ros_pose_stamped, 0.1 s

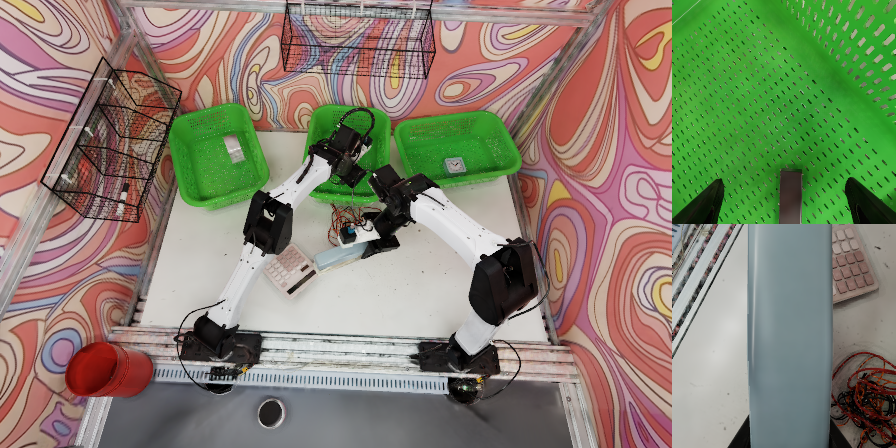R 236 -46 153, -23 47 -85, 91 42 -1, 36. L 558 -11 48, 48 -25 -84, -65 -74 -15, 79. Camera -117 13 963, 46 1 -89, 4 -100 1
right_pose: {position: {x: 0.2363, y: -0.0463, z: 0.1526}, orientation: {x: -0.518, y: -0.811, z: -0.142, w: 0.230}}
right_gripper: {position: 0.0364}
left_pose: {position: {x: 0.5579, y: -0.0106, z: 0.0477}, orientation: {x: 0.890, y: -0.358, z: 0.281, w: 0.030}}
left_gripper: {position: 0.0791}

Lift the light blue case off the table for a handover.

right_pose: {position: {x: 0.2363, y: -0.0463, z: 0.1526}, orientation: {x: -0.518, y: -0.811, z: -0.141, w: 0.230}}
right_gripper: {position: 0.0000}
left_pose: {position: {x: 0.5558, y: -0.0094, z: 0.0401}, orientation: {x: 0.893, y: -0.359, z: 0.270, w: 0.029}}
left_gripper: {position: 0.0798}
